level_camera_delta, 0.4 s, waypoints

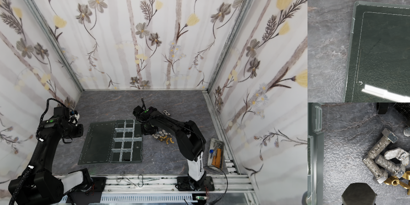R -26 794 407, 4 99 14, 99 -6 16, 15. L -441 725 366, -5 95 32, 99 0 17, 20. Camera 887, 0 77 64, 100 0 0

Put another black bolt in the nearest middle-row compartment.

R453481463516442486485 L500500500500500500499
